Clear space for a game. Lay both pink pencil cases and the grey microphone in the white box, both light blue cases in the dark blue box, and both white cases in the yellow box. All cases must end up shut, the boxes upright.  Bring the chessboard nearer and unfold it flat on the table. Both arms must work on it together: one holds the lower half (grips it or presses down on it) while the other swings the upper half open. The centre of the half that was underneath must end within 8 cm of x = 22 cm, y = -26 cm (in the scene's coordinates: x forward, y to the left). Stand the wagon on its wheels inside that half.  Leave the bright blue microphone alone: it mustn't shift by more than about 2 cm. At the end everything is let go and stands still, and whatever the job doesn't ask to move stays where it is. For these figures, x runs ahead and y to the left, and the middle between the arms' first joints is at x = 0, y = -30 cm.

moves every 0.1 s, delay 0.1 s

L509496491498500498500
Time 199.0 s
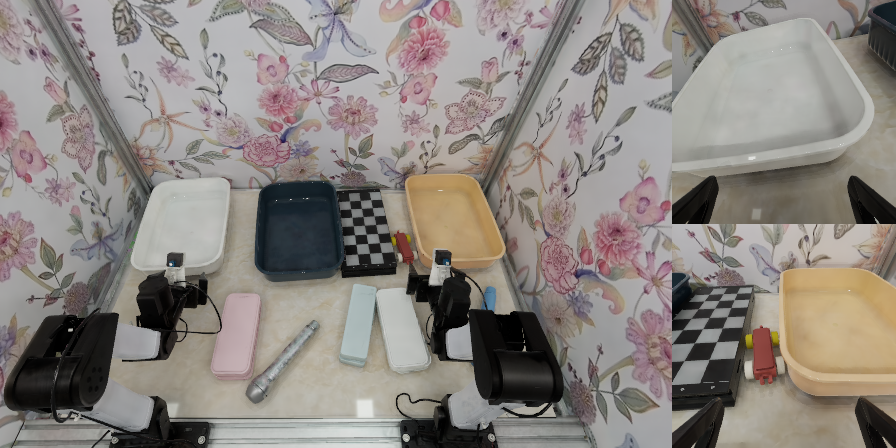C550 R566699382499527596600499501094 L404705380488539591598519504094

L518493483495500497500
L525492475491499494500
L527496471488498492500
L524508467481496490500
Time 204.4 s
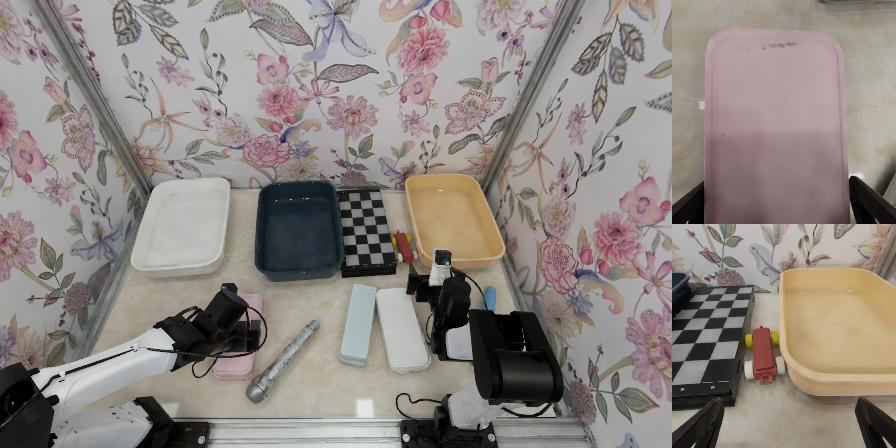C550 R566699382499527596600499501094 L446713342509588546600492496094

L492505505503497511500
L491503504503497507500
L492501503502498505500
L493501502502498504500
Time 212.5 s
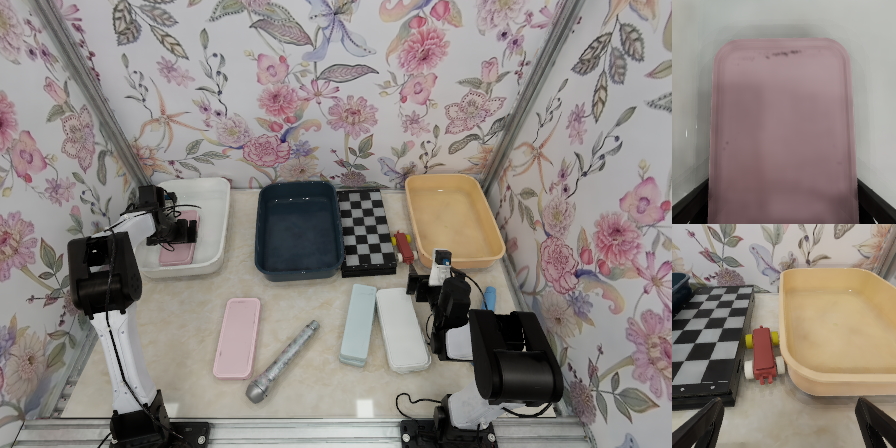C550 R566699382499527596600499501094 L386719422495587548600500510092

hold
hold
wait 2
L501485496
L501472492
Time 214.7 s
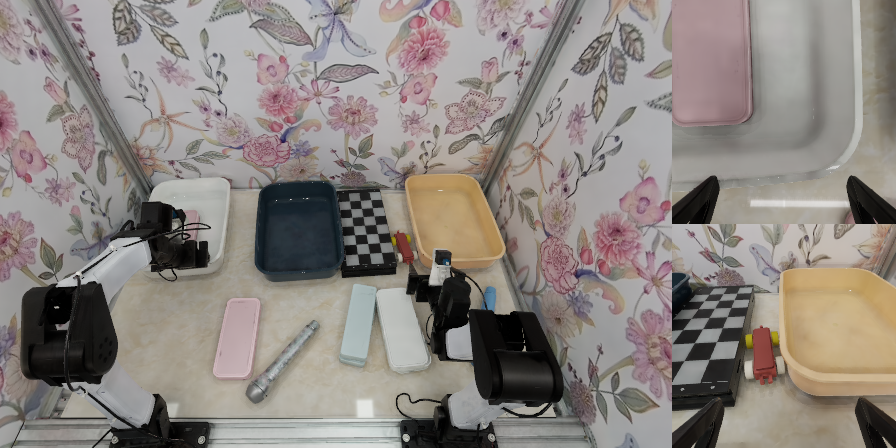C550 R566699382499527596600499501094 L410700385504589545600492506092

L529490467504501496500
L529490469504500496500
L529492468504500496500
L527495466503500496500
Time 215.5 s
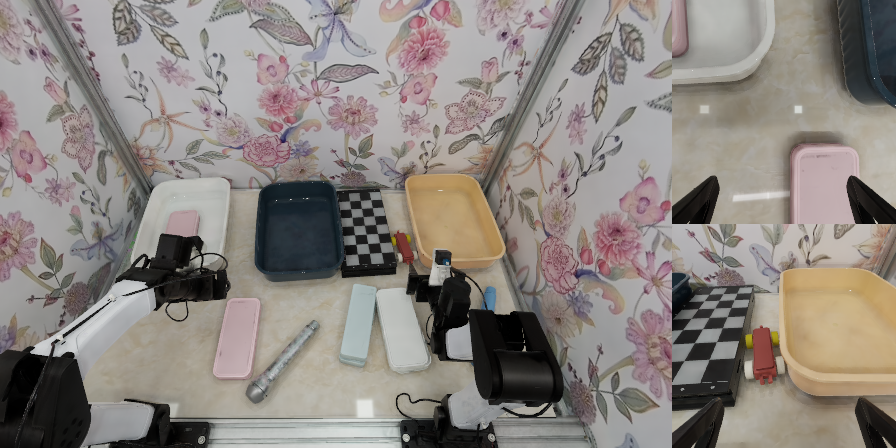C550 R566699382499527596600499501094 L429699363515587547599484500092

L521504466502497498500
L520507466501497498500
L511506476501496499500
L508506479502496500500
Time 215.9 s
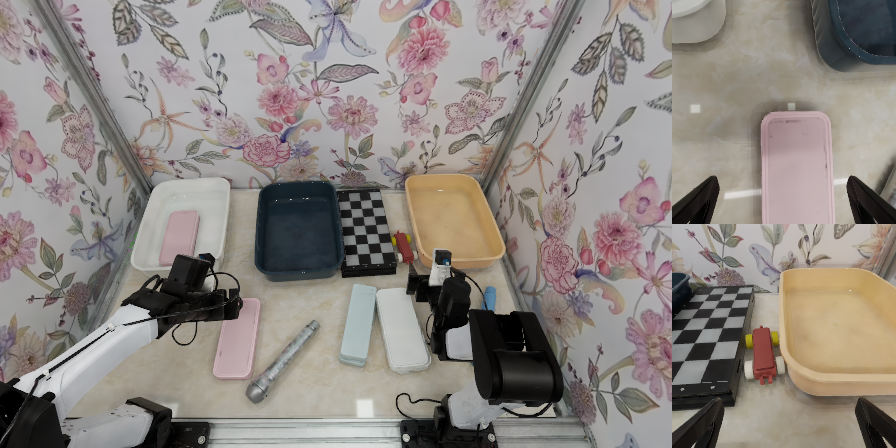C550 R566699382499527596600499501094 L437702352518587547598481498092

L507507482502496500500
L508509480502497500500
L505505488503497500500
L502505493504496500500
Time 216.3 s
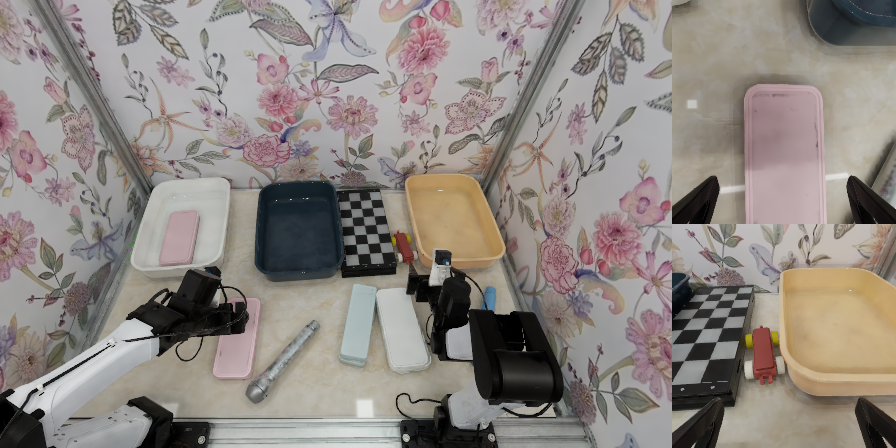C550 R566699382499527596600499501094 L440705346518587545598481499092

L501506497504497500500
L501507496504498500500
L501506497504498500500
L501505498504498500500
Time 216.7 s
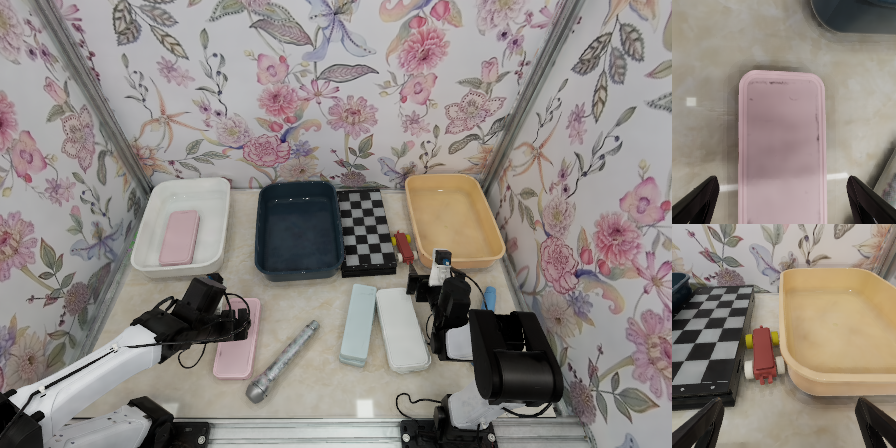C550 R566699382499527596600499501094 L441708345517587545598481500092

L501504499504498500500
L501504499504498500500
L501504498504499500500
L500502499504499500500
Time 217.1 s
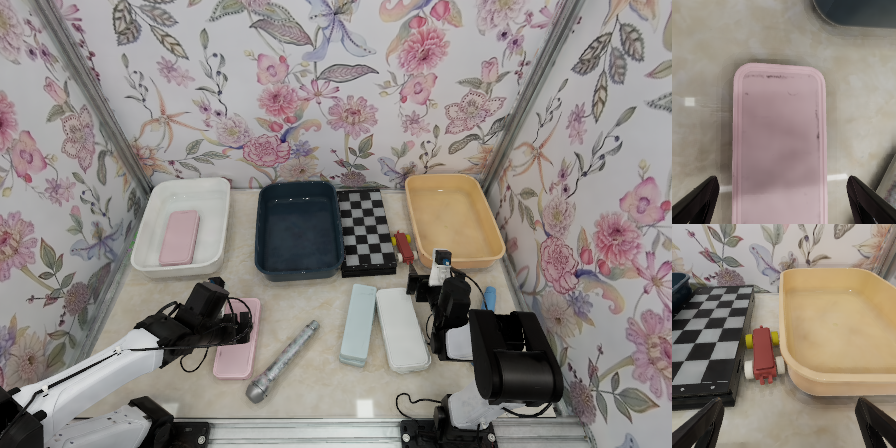C550 R566699382499527596600499501094 L442710344518587546598480500092

L498500500504499500500
L498498501504499500500
L498498501504499501500
L498498500503499501500
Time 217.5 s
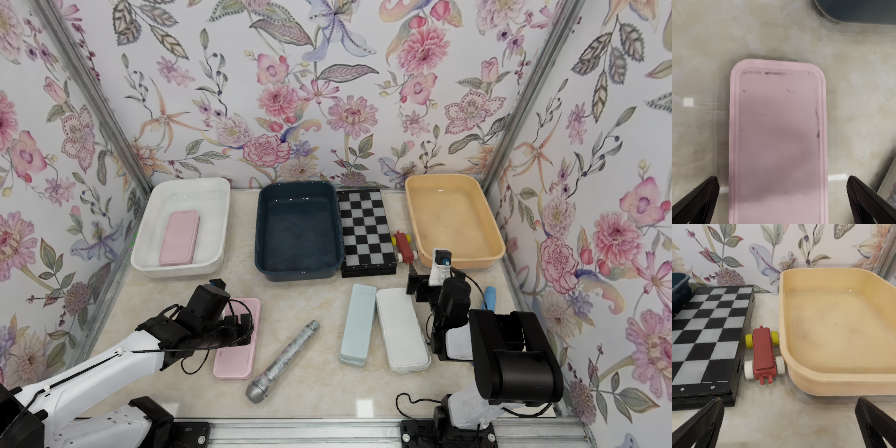C550 R566699382499527596600499501094 L442710344518587546598480500092

L498498500503499501500
L498498500
hold
hold
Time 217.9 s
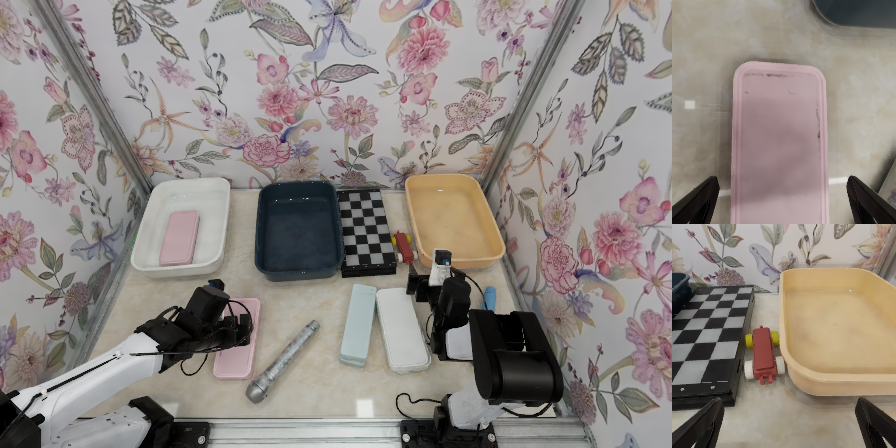C550 R566699382499527596600499501094 L442710344517586548598480500092

hold
hold
L501506500
L501512501
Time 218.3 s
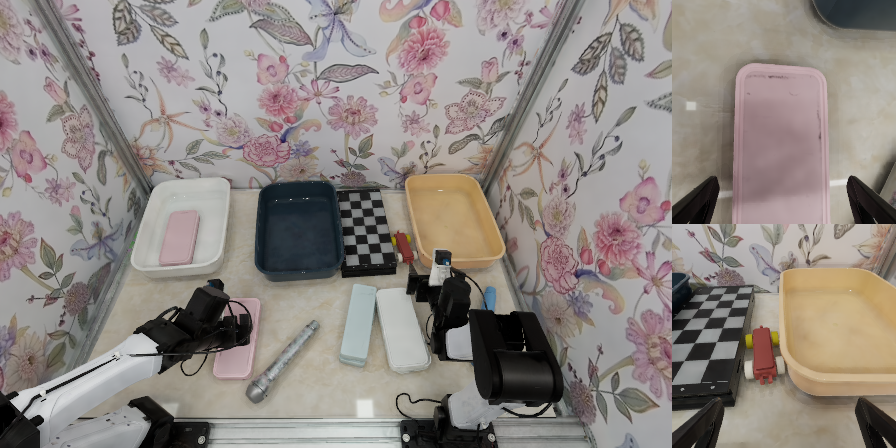C550 R566699382499527596600499501094 L442710344517586549598480500092

L501516501
L501517501
L503513503
L504509503
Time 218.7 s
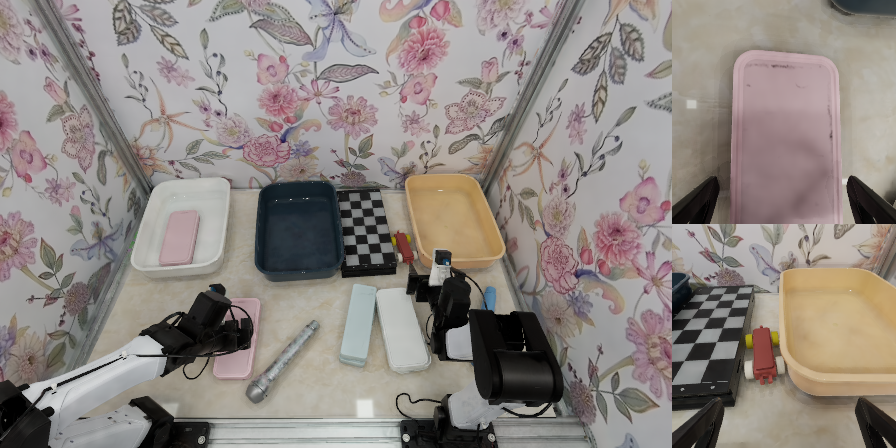C550 R566699382499527596600499501094 L441716343516586548598481501092

L506506504
L507504503
L506504502
L505504501500499502500
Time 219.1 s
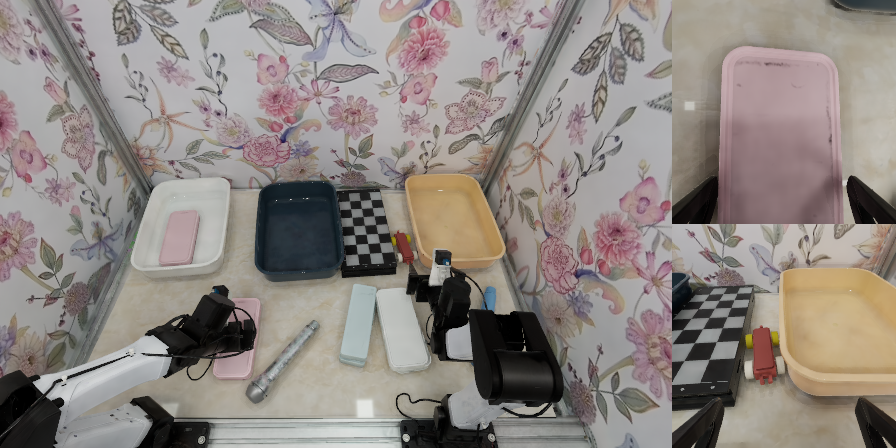C550 R566699382499527596600499501094 L443717344517586549598481500092

L503505501500499505500
L501507501499499507500
L500506503500499510500
L500505505501498511500
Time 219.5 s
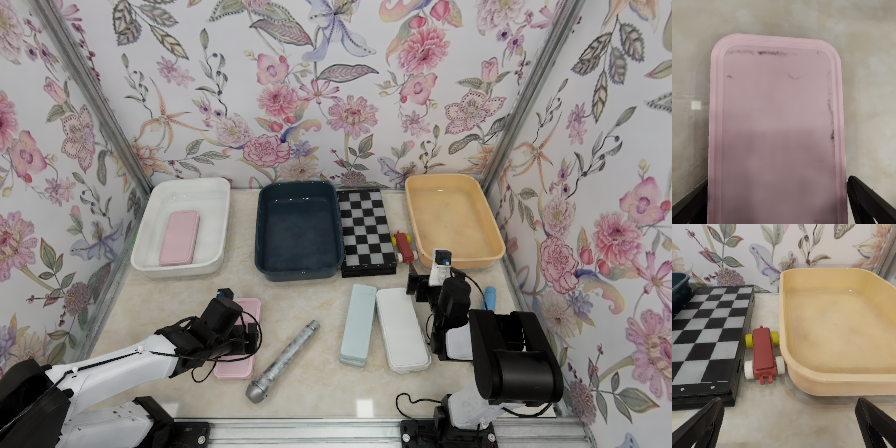C550 R566699382499527596600499501094 L444720342512587547599487499092

L499503506502499512500
L497503507502498513500
L496500506501498509500
L497498506501498506500
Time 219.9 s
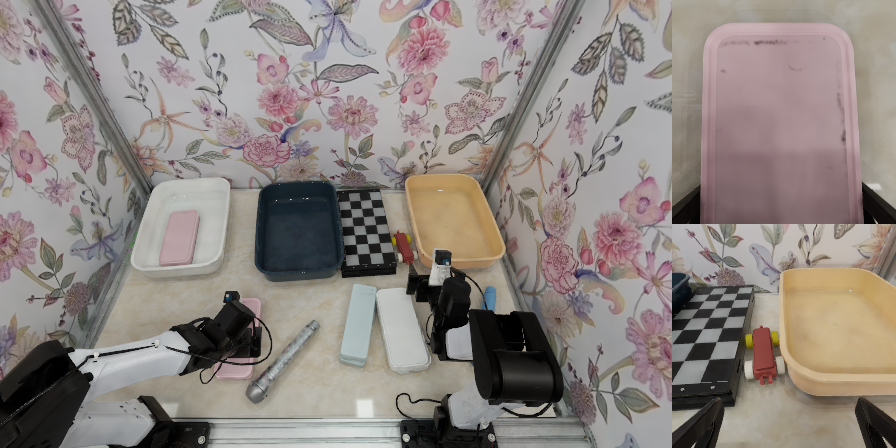C550 R566699382499527596600499501094 L444722343502588548600499499092

L497497504500498503500
L498498503
L499498502499499502460
L499498502499499502460
